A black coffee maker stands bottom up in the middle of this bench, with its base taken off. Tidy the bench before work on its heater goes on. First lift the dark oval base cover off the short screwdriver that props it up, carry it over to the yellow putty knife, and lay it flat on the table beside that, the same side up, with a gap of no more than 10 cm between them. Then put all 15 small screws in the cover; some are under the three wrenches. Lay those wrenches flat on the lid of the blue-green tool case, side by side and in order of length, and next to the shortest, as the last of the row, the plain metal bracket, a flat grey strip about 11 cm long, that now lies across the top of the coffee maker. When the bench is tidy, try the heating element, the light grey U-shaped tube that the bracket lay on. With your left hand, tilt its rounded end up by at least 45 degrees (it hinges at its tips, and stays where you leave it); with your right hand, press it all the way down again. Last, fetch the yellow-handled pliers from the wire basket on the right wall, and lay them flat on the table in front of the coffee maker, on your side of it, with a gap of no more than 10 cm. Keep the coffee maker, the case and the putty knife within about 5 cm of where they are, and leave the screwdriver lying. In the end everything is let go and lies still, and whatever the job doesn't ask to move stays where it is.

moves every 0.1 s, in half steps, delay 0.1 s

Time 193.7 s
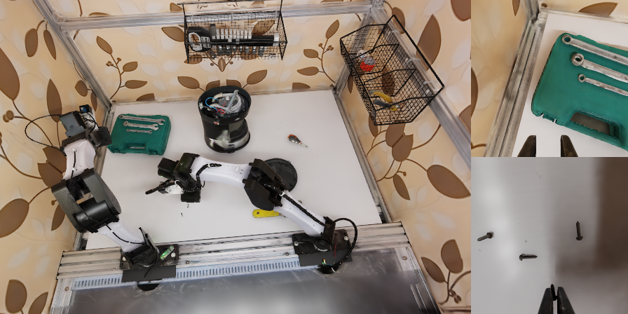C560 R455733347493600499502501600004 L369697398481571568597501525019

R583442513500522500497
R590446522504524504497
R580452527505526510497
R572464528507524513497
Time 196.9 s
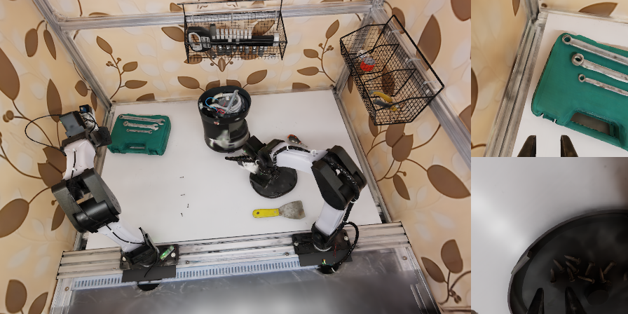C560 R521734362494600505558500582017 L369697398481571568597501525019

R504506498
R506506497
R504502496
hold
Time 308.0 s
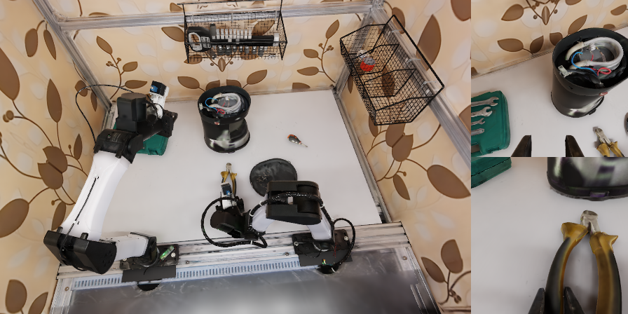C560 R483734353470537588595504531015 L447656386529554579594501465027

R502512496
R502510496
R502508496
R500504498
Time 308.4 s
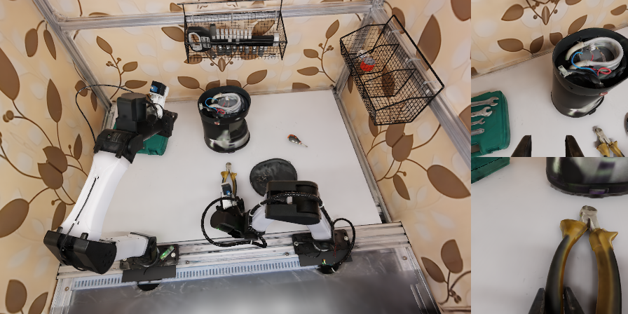C560 R484735353470538588595503531015 L447656386529554579594501465027

hold
hold
R500502498498500500514
R500500498498500500508
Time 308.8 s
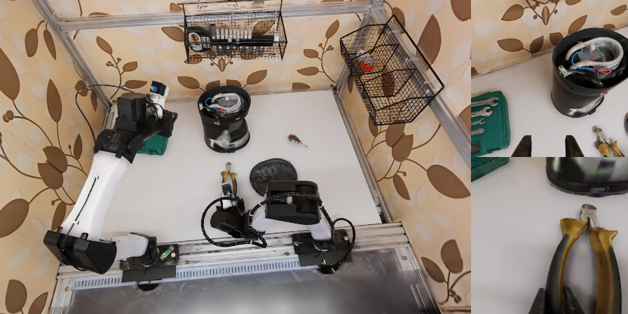C560 R484736353470539587595503531016 L447656386529554579594501465027

R500498498500500500506
R496484502506502505500
R496484500506502505500
R496484500506502505500
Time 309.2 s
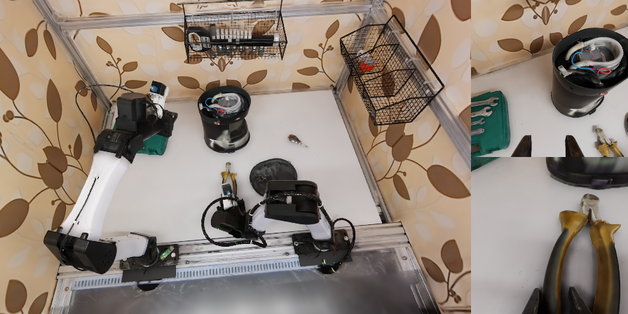C560 R485738353470542586595502532023 L447656386529554579594501465027

R496486502506502505500
R503468484
R509452465504502502500
R514430455496504500500
R516412459490506497500
R518406474484510495500
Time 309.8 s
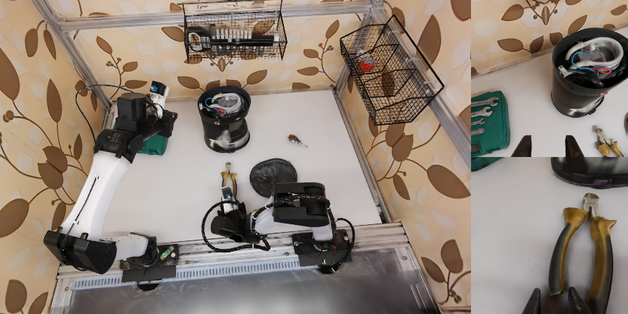C560 R485733347469544584594502534023 L447656386529554579594501465027

R518410477481508490500
R522420474477506484500
R527426470476504480500
R524448476481502482500
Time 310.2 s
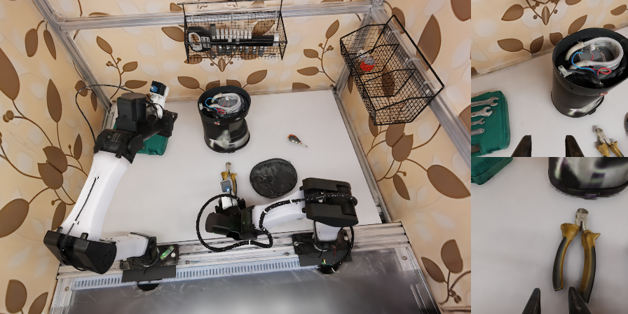C560 R485719344473552581595504530023 L447656386529554579594501465027

R522470484489502487500
R521488492495500492500
R511490493
R501484494
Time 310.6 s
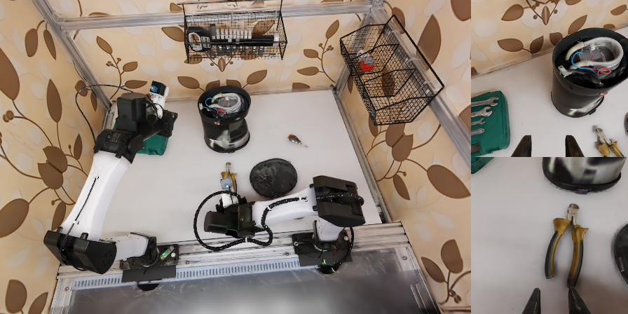C560 R488716342478559578596498529023 L447656386529554579594501465027

R498482496
R496480498
R494482499
R494486499
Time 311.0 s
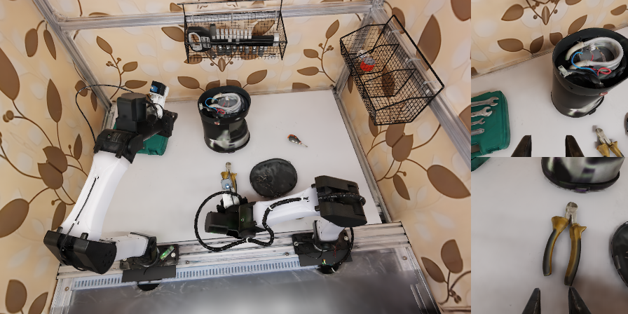C560 R489715342478559578596498529023 L447656386529554579594501465027

R494492499
R496496500
hold
hold
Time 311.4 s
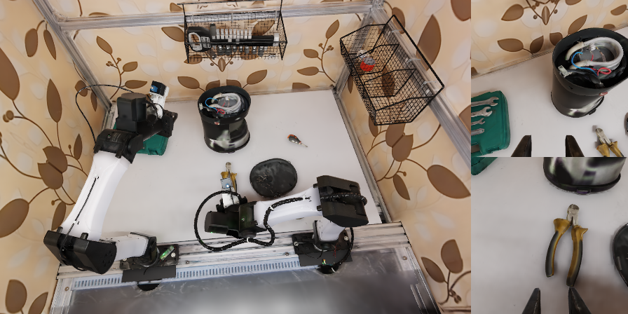C560 R488714342477559578596500529023 L447656386529554579594501465027

hold
hold
hold
hold
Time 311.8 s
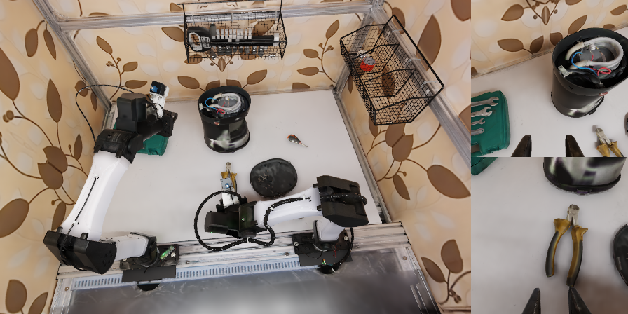C560 R488714342477559578596500529023 L447656386529554579594501465027

hold
hold
hold
hold
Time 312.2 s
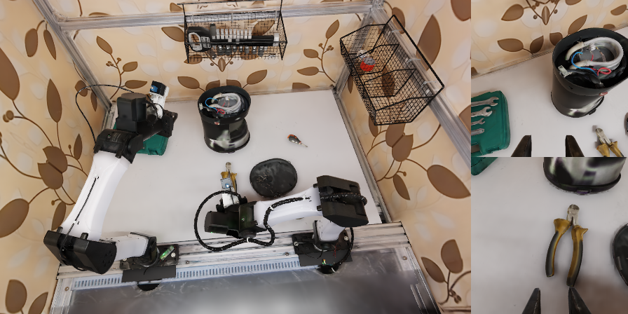C560 R488714342477559578596500529023 L447656386529554579594501465027

hold
hold
hold
hold
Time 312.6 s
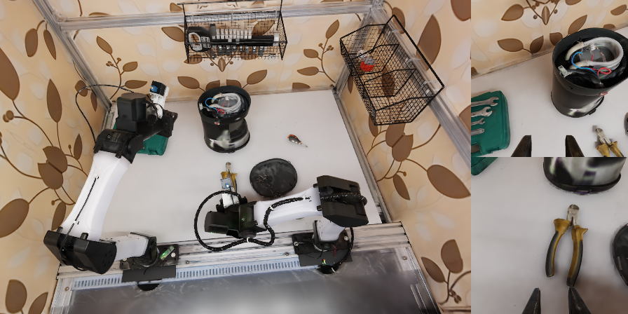C560 R488714342477559578596500529023 L447656386529554579594501465027

done
